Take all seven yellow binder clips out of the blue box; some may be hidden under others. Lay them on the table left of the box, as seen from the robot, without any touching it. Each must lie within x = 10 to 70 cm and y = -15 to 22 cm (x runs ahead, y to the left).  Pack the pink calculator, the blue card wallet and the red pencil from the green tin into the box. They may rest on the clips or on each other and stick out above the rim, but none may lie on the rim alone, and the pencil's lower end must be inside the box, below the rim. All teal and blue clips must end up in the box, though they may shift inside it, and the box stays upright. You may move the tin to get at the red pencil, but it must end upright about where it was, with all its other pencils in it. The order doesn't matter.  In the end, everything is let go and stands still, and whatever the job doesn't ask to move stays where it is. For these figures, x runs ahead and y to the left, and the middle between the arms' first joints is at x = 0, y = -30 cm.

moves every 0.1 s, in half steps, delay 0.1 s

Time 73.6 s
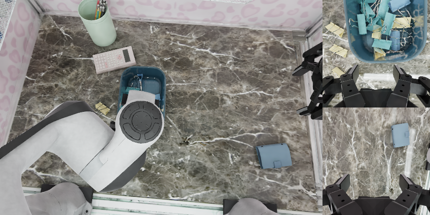C574 R577613292499600501494501400085e568529173 L477663279483598512598519488060e436525200

L521496510508494501500
L515496511
L511498511
L511498509
L511500507
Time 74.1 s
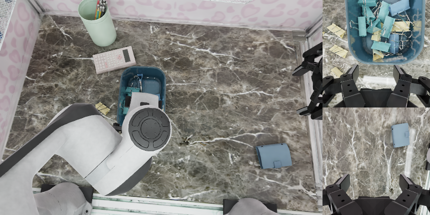C574 R577613292499600501494501400085e568529173 L478663279481597515598521492060e438526197

L511500505
L510500503
L506500501
hold
hold
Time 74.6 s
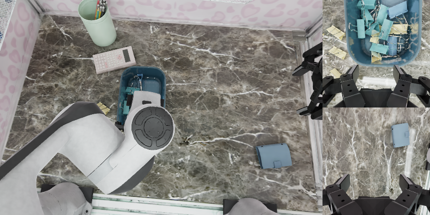C574 R577613292499600501494501400085e568529173 L480662280481597516598520493060e439527198

hold
L500504498
L500504498
L500504498
L500504498
L500504498
L502504498
L500510504498500500477
L499516510498500500477
L499522514498500500478
L501526516498500498493
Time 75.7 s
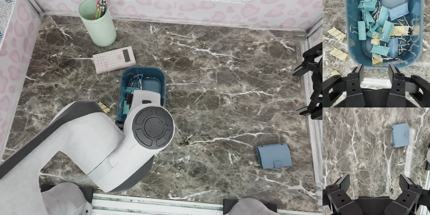C574 R577613292499600501494501400085e568529173 L479663282480596517597521492041e440527199

L503532512
L505536510
L504536504
L502534502494498497500
L502530500494498499500
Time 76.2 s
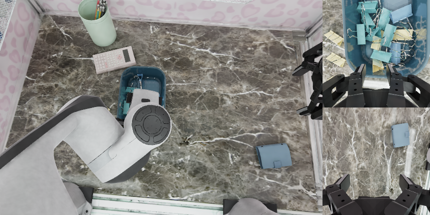C574 R577613292499600501494501400085e568529173 L478669285480596518597522492037e444526207

L504520500
L504516500
L504516500
L500518500
L498520500
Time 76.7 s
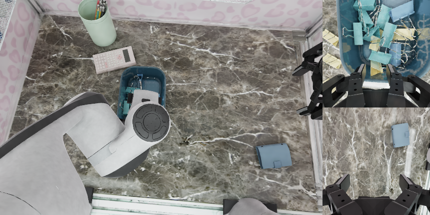C574 R577613292499600501494501400085e568529173 L478672285480597517597521492037e445525213

L498516498
L498510498
L500504498
hold
L500502496
